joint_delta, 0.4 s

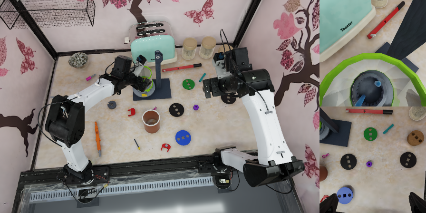R joints 7 67 82 -75 -1 -3, 256 -279 287, 50 7 -87, 15 -99 0, 96. L joints -27 109 78 -12 12 10, 434 21 138, 52 -52 -68, -70 -71 0, 89. Camera -133 -28 915, 45 -3 -89, -8 -100 -1

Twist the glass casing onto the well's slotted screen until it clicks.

L505523501505502498460
